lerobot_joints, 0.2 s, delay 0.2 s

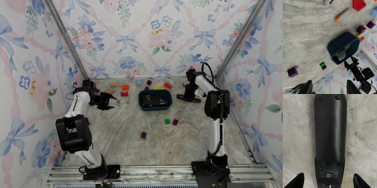R joints 3 135 117 -66 2 110, 482 -287 39, 9 -3 -100, -94 32 -10, 66. L joints 9 98 80 -58 42 -61, 369 248 162, 27 -64 -72, 81 -25 52, 50. Camera -118 68 882, 61 0 -80, -3 -100 -2
{"right_j1.pos": 2.9, "right_j2.pos": 135.1, "right_j3.pos": 116.8, "right_j4.pos": -65.8, "right_j5.pos": 1.8, "right_j6.pos": 110.3, "right_grip.pos": 68, "left_j1.pos": 9.1, "left_j2.pos": 98.3, "left_j3.pos": 79.7, "left_j4.pos": -58.1, "left_j5.pos": 42.3, "left_j6.pos": -60.8, "left_grip.pos": 52}

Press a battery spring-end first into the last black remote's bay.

{"right_j1.pos": -1.6, "right_j2.pos": 129.2, "right_j3.pos": 122.0, "right_j4.pos": -73.5, "right_j5.pos": -7.3, "right_j6.pos": 104.0, "right_grip.pos": 69, "left_j1.pos": 3.8, "left_j2.pos": 108.4, "left_j3.pos": 92.3, "left_j4.pos": -64.6, "left_j5.pos": 32.7, "left_j6.pos": -46.9, "left_grip.pos": 45}
